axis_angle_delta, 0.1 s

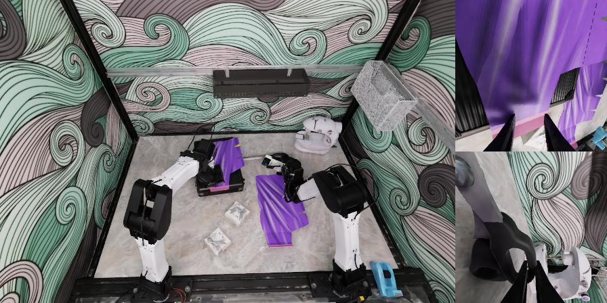R 528 -201 69, 98 -4 -20, 19 -25 95, 10. L 375 107 87, 16 -39 -91, 13 -90 41, 36. Camera -116 75 884, 64 -1 -77, -2 -100 -1

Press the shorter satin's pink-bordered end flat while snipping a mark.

right position: 0.5 -1.2 0.7; rotation: -0.68 -0.73 0.05 0.4; gripper: 0.0
left position: 0.4 -0.4 1.3; rotation: 0.09 0.73 -0.67 1.8; gripper: 3.6
